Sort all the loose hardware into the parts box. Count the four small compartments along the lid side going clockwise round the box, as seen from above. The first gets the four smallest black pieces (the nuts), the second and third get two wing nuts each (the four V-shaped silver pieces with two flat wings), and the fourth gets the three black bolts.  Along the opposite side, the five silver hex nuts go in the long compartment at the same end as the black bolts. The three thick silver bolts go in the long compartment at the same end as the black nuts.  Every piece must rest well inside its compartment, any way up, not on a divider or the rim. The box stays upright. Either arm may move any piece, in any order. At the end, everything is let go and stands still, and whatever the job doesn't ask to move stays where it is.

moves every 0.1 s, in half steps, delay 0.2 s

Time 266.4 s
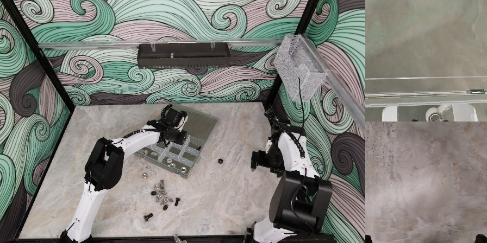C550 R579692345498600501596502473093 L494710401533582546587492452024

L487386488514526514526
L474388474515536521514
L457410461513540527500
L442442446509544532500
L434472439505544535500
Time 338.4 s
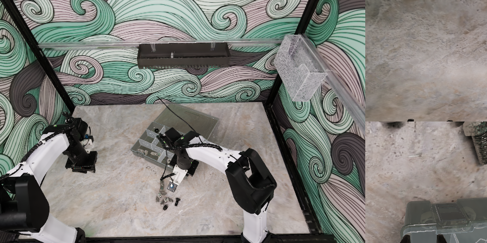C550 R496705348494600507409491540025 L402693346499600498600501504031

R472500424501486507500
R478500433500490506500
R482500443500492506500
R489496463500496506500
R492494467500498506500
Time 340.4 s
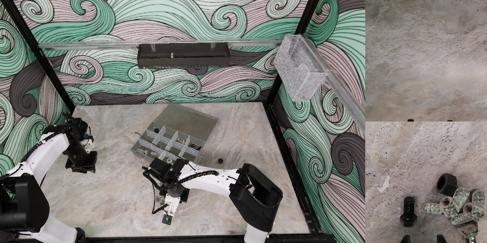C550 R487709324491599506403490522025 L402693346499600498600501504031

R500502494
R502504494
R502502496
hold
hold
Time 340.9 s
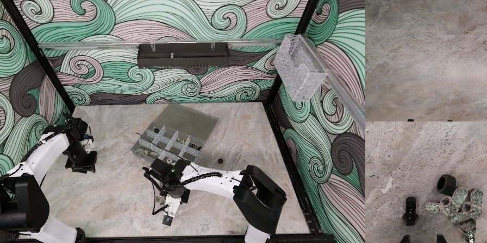C550 R488708323490599506403489523025 L402693346499600498600501504031

hold
R500506500498506499500
R500514500495514496500
R503530499492516493500
R508544497490516487500
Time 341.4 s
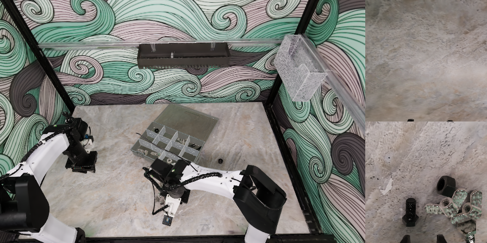C550 R488708323490599505404489524025 L402693346499600498600501504031

R511554494489512485500
R513556494490508483500
R511548494491504485500
R510542496493502486500
R506530496495502491500
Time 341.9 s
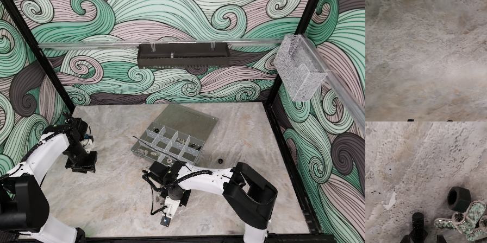C550 R489714322496600501405496531025 L402693346499600498600501504031

R504520500496502494500
R503514499
R503514499
R503514499
R503514499
R503512499498500495475
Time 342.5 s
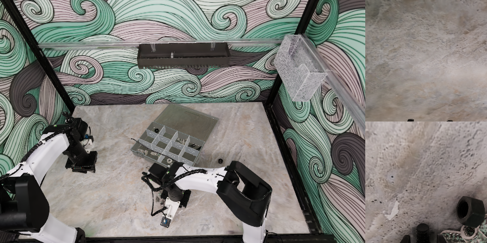C550 R490717321499600499405500532025 L402693346499600498600501504031

R500508500499500497475
R499502502500500500491
R499502502500500500491
R499466502500500500491
R499430502
R499392502
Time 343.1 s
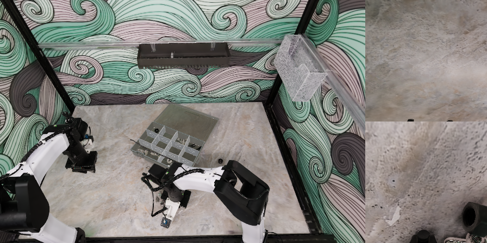C550 R490718321501600498406502533011 L402693346499600498600501504031

R503366499
R511392494
R522432489
R527470487498500495490
R522484489498500495490
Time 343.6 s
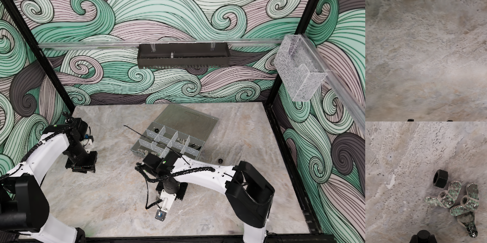C550 R487702323499600499405499533011 L402693346499600498600501504031

R515484495
R510484496
R507484499
R504486500
R502492501
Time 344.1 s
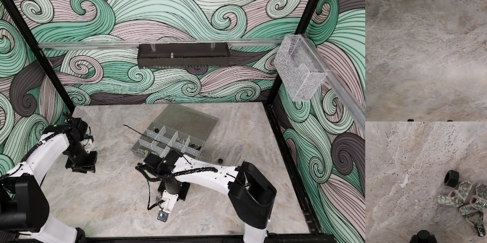C550 R489701321502600497406503533011 L402693346499600498600501504031

hold
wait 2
R506498528504516502490
R512496555506532502490
R519494577509546506490
R517492591510552506490
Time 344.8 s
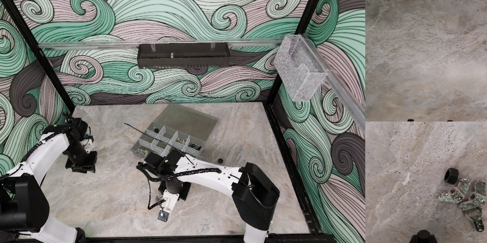C550 R490699322501600498406502535011 L402693346499600498600501504031

R513494591512552507490
R507496594514554508490
R507502594512554507490
R508506596512556507490
R508504596511556509490
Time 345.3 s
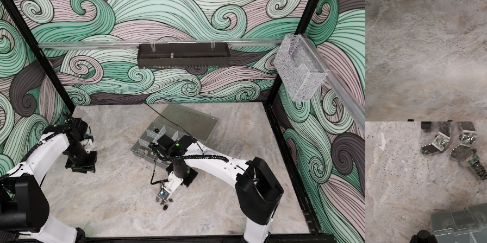C550 R495697337497600503422496563011 L402693346499600498600501504031

R510502599511556511490
R510500599511556511490
R509502601511556511490
R508502598512556513490
R510504599512556513490
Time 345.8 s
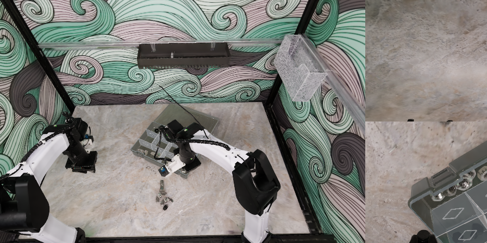C550 R499696354494599508449490585011 L402693346499600498600501504031

R511502601511556515490
R509500605511556515490
R509500605510556517490
R508502603510556519490
R509504601510554519490
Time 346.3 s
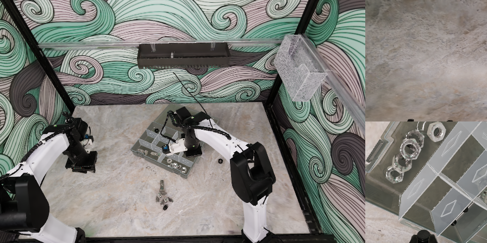C550 R503694370491598515482484597011 L402693346499600498600501504031

R507506600509554521490
R504512592509548521490
R503516583509544521490
R497532566506536517490
R493544553503528514490
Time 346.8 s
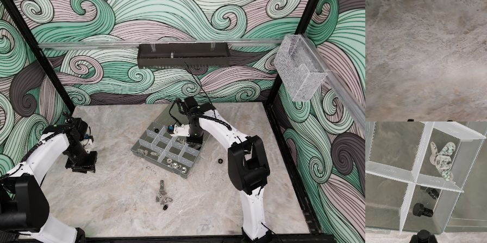C550 R507694386489597521515480597011 L402693346499600498600501504031

R489556539499518508490
R487558532498512506490
R488554525498506506490
R488544523498504504490
R488538523
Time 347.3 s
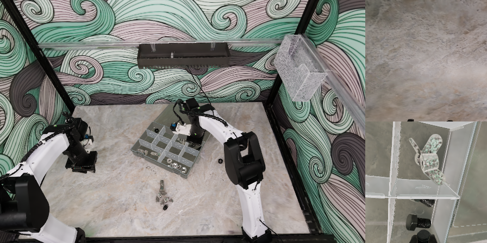C550 R509702390490598519528484595011 L402693346499600498600501504031

R491536522498504504490
R491534522
R491534522500502504490
R492532520500502504490
R492532520
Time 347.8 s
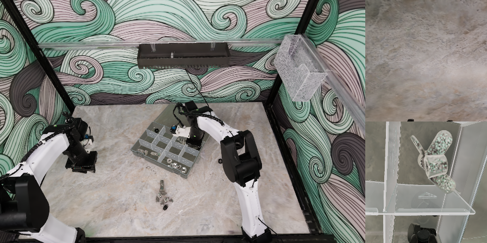C550 R509707390492598516528487595011 L402693346499600498600501504031

R491528522
R491524522
R492522520
R492520519
R492520519
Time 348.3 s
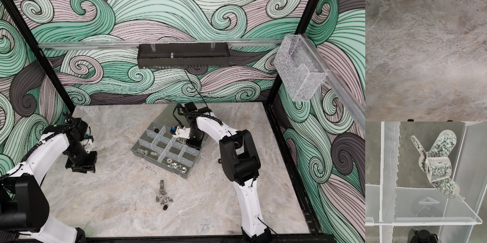C550 R508709390492598515528488595011 L402693346499600498600501504031

R494518515
R495510511
R497500507502502501514
R498496504500500500506
R499496502
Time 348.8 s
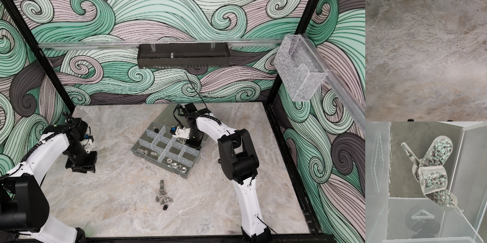C550 R508712392490598516529488595011 L402693346499600498600501504031

hold
hold
R502502496
R502502496
R502500496
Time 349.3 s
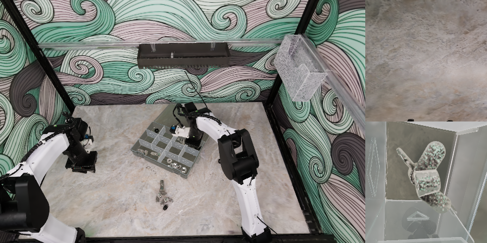C550 R507712393490598517530487595016 L402693346499600498600501504031

R502500496
hold
hold
hold
hold
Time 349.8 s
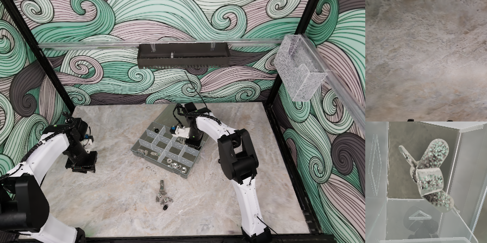C550 R508712392490598516530488595016 L402693346499600498600501504031

R498460504509500504500
R497420507519500508500
R487392499517494507500
R479366489516486504500
R466388467510480502540
R457424442505476498540
R449466417498474495537
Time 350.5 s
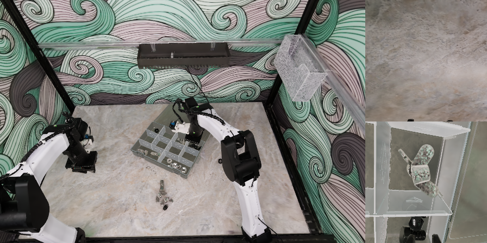C550 R507701393488597520529484594026 L402693346499600498600501504031

R448488410497472492517
R454498412497474492509
R458494418499476493500
R459490425500478494500
R458486427502478494500
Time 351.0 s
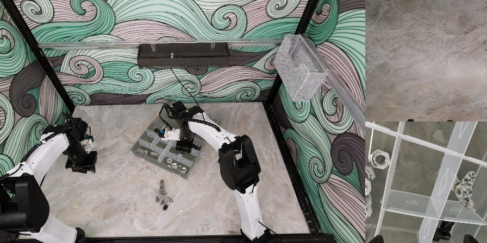C550 R496698379488598515513487598072 L402693346499600498600501504031

R459490425502476494500
R462492424502476494500
R462492424500478496500
R463492427502478496500
R463492427502478496500
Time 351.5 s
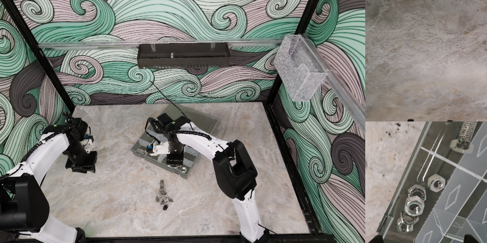C550 R485701365489599510498490599073 L402693346499600498600501504031

R464494423500478496500
R476488447501484498500
R481492451501486498500
R486498455501488498500
R486502454501488498500
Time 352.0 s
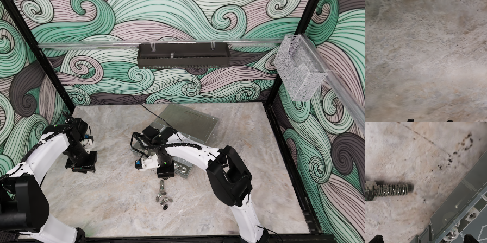C550 R476702352490599506483492598073 L402693346499600498600501504031

R488500461501490498500
R490504470500490500500
R495508481502492501500
R498514484502492501500
R497516481500492500500
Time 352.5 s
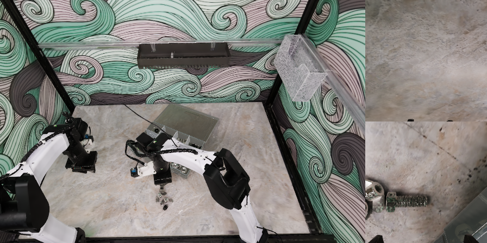C550 R473704346491600505478494597073 L402693346499600498600501504031

R494514483500490500500
R492516482500490500500
R495520481500490500500
R497522481498490499500
R498518484498492499500
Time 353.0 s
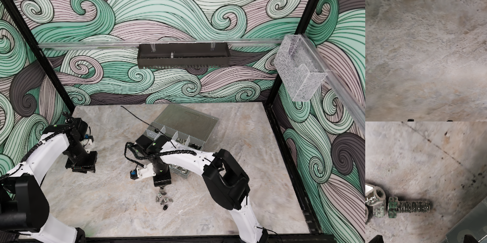C550 R472706345491599505476493597073 L402693346499600498600501504031

R497514486498492499500
R499514487498494499500
R502514486498494499500
R502514486
R502514486499494497500
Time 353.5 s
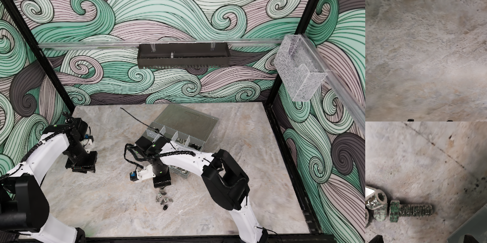C550 R472706345490599505474493596073 L402693346499600498600501504031

R500508489
R498502495
hold
hold
hold
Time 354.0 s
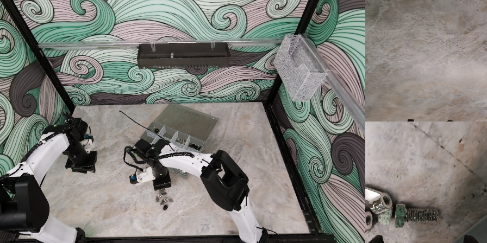C550 R472708343491600504471494596073 L402693346499600498600501504031

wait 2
R500506504498498499500
R501512509497494497500
R504526506496492494500
R505538504493492491500
R504542502493496491500
R504540500493498491500
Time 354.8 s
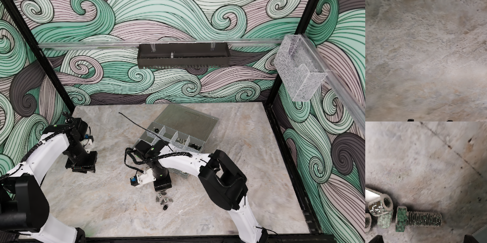C550 R472711342493600502468496595073 L402693346499600498600501504031

R504530502494500493500
R501522503496500494500
R500512504
R498512504
R500512506
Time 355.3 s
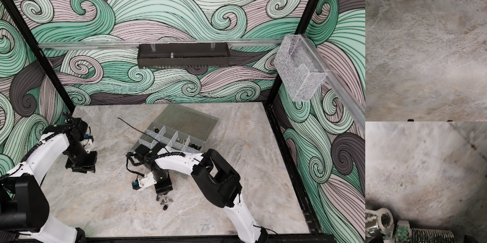C550 R473717342498600498466501594073 L402693346499600498600501504031

R500512506
R500512506
R500512506
R501512503498502499460
R501512503500502500460
R500508504500502500460
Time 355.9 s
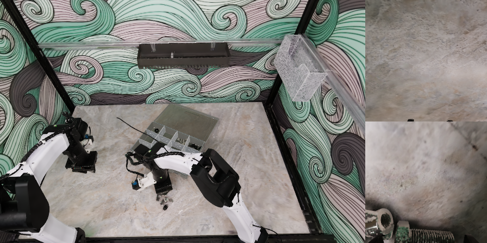C550 R473718341500600497466502594063 L402693346499600498600501504031

R501508503500502500460
R501472503500502500460
R501436503500500500460
R501394503
R504358502
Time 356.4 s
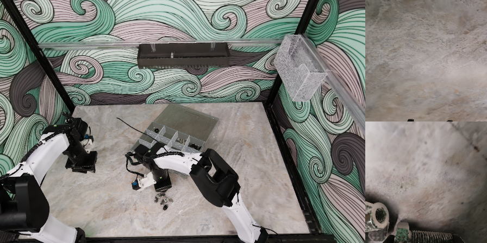C550 R473718342500600497466503594051 L402693346499600498600501504031

R510380497
R520416489
R528446483
R523452486
R516452492
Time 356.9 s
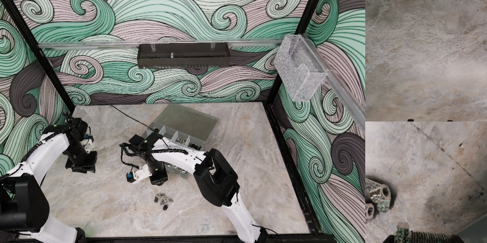C550 R471706344499600497466502594051 L402693346499600498600501504031

R513452494
R508454497
R503458499504500506490
R499472502505500504490
R497490501
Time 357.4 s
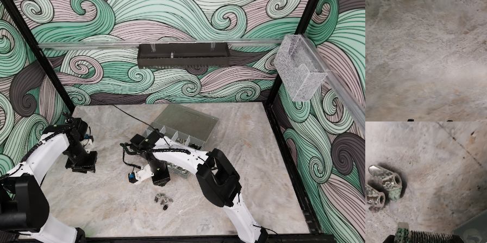C550 R473702342501600496466504594051 L402693346499600498600501504031

hold
R499508502
R499506502
R499506502
R499506502
R499506502
R499506502
R499506502
R497506501
R497506501
R487502527505488504490
R476498553511476511490
R467494577516466513490
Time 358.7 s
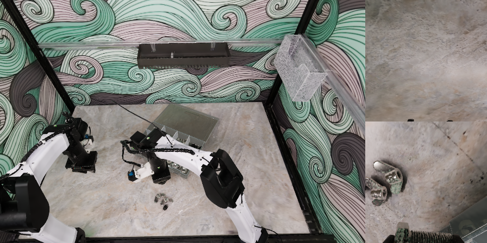C550 R473699342499600498466502594051 L402693346499600498600501504031

R468496590518462514490
R465496592521458513490
R464496589521454511490
R463496586524454510490
R462494588524454510490
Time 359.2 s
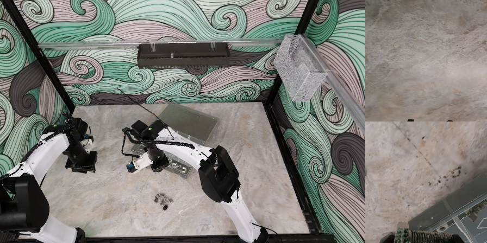C550 R468697356491599506450490586051 L402693346499600498600501504031

R465496587525456508490
R464496589527456509490
R468504580525460508490
R470510570523464507490
R474524554517470505490
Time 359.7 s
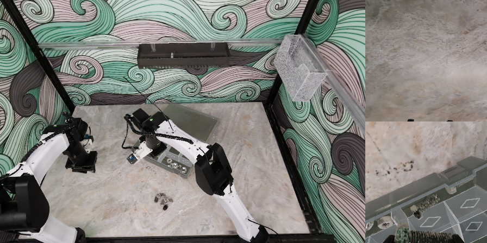C550 R462695371482597517431475568051 L402693346499600498600501504031

R476536542512476503490
R482546527506484500490
R484550517502490501490
R488546513498494499490
R493542508
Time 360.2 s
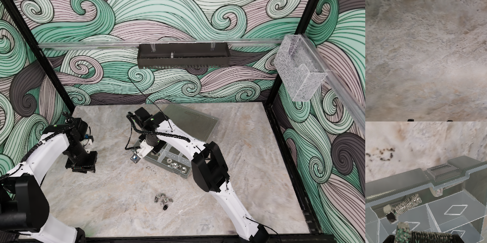C550 R460701378480596520422472555051 L402693346499600498600501504031

R495542507496498498490
R495534507
R495530507497498501490
R496532505496498500490
R497538503
